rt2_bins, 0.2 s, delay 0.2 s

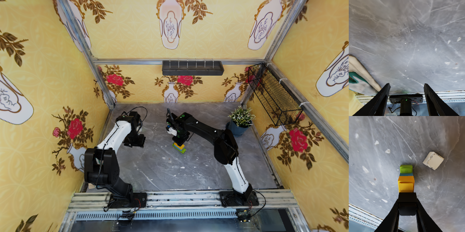R 309 7 83, 1 1 -100, 76 -65 0, 31. L 271 276 117, -1 0 -100, -9 -100 1, 67. Camera -133 58 885, 64 -1 -77, -2 -100 0

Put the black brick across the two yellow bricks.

0 128 128 128 128 128 128 255 128 128 128 128 128 128 68
